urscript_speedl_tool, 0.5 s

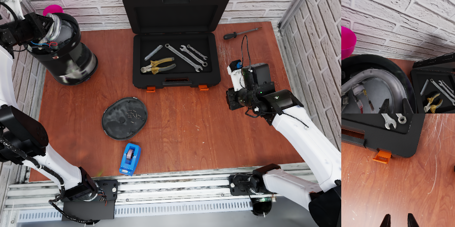R 223 691 336, -18 83 52, 95 1 32, 18. L -399 556 531, 32 49 81, 88 -46 -7, 13. Camera 856, 1 94 35, 100 -1 0

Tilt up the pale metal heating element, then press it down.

speedl(in_tool([0.000, 0.000, 0.000, 0.00, 0.00, 0.00]), a=5) # right
rq_move(203) # right
speedl(in_tool([-0.030, 0.008, 0.037, 0.42, -0.22, 0.47]), a=5) # left
rq_move(231) # left
